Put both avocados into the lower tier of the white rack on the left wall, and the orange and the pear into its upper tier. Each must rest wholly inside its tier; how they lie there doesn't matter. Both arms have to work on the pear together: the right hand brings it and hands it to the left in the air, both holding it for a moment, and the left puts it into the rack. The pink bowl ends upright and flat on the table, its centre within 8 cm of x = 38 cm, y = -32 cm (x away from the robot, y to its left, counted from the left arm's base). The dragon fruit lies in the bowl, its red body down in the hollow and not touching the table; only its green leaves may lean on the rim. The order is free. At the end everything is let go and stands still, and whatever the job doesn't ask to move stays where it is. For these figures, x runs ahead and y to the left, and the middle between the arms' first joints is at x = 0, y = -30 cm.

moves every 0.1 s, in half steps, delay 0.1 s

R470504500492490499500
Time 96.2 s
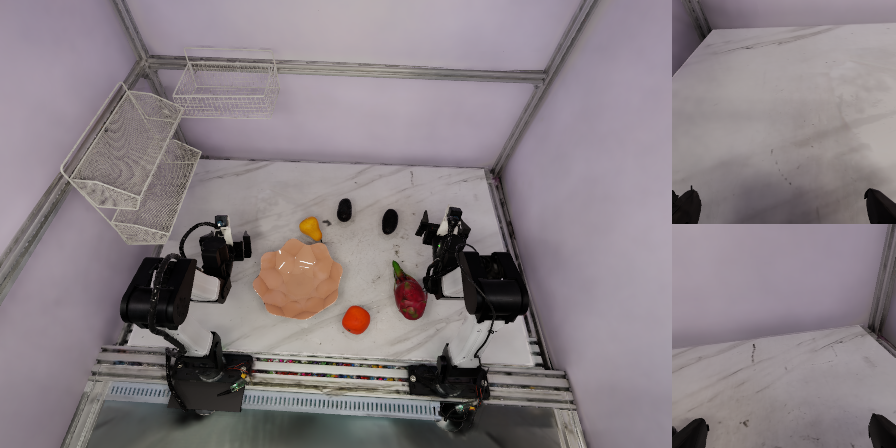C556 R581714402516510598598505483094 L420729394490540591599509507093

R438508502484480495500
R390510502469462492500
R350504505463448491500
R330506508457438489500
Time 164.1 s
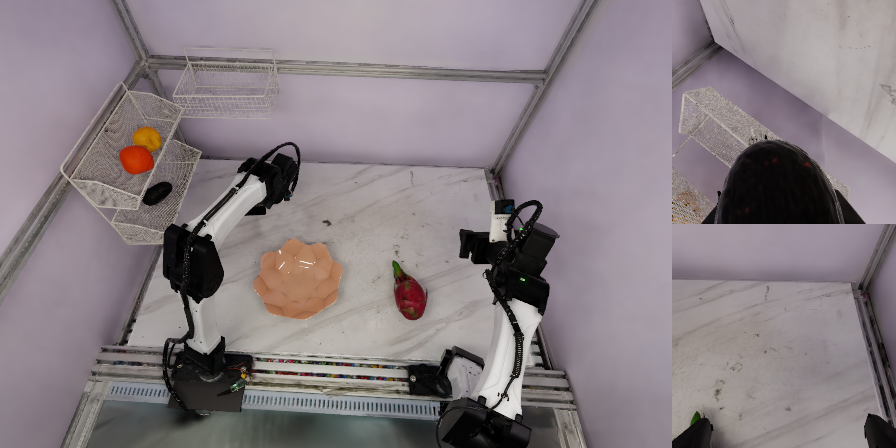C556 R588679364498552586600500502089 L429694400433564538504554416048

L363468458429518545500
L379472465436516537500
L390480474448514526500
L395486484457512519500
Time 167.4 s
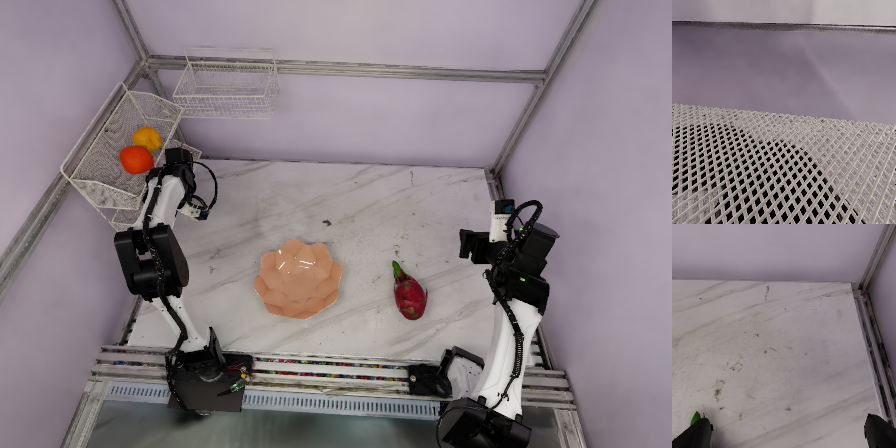C556 R588679364498552586600500502089 L373704399431571517487511401048

L500496502
hold
hold
L500498500502500500519
L500498500500500500519
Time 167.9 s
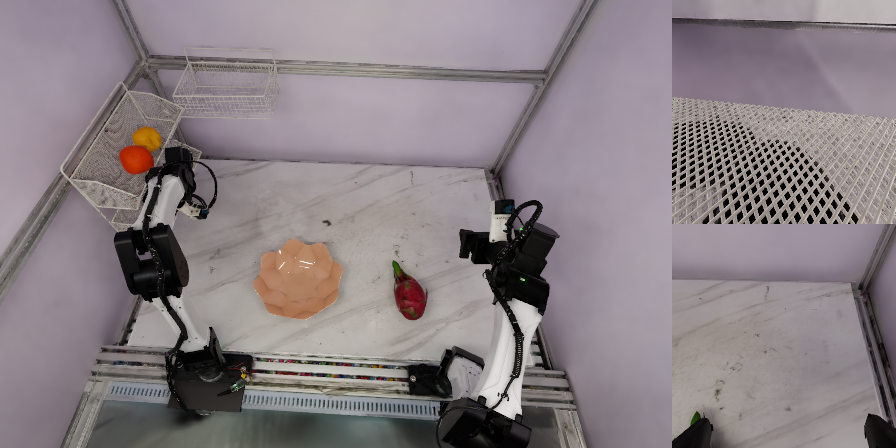C556 R588679364498552586600500502089 L373703399431570517487512402051

L500496500500500500512
L502496500
R474514500493492509500 L512476497501500508500
R448528502487484519500 L522458492499500516500
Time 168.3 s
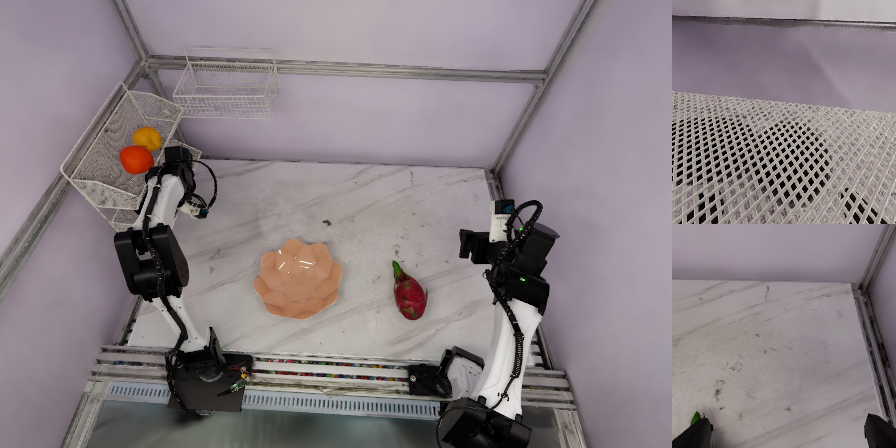C556 R588679364498552586600500502089 L373703400431570518488512402066

R404554503472472532496 L531432490502498524500
R374570501461464543500 L541412489502500530500
R354588499449460550491 L557414480504498528500
R349590495443462550493 L568422467504496524500
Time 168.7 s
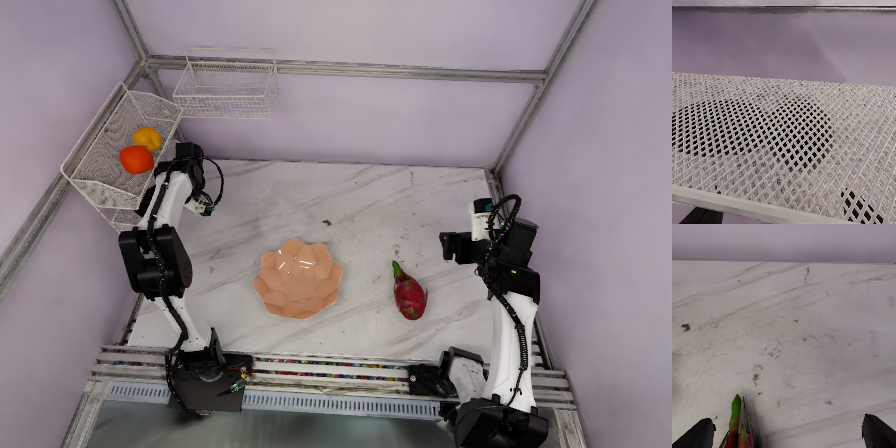C556 R573686366478560577598513518084 L378696400425564518485510402066

R349586491439464549491 L595442455507492514500
R347580489439466545494 L613460448508490505500
R349574491437468539491 L602472442523480488500
R349566495436470535493 L582480440534468473500
